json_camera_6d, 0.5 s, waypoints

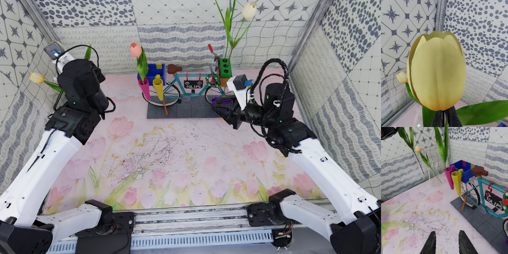R 83 -69 676, -85 -28 45, 52 -64 57, 22. L -331 -178 617, -56 -66 50, 80 -58 14, 2. Camera 858, -1 -51 -86
{"right": {"position": [0.083, -0.069, 0.676], "rotation": [-0.126, -0.718, -0.684, 0.515, -0.637, 0.573], "gripper": 0.022}, "left": {"position": [-0.331, -0.178, 0.617], "rotation": [-0.204, -0.479, -0.854, 0.801, -0.583, 0.136], "gripper": 0.002}}

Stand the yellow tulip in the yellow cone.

{"right": {"position": [-0.038, -0.057, 0.669], "rotation": [-0.061, -0.537, -0.841, -0.057, -0.840, 0.540], "gripper": 0.022}, "left": {"position": [-0.170, -0.117, 0.612], "rotation": [-0.106, -0.613, -0.783, 0.994, -0.042, -0.101], "gripper": 0.000}}
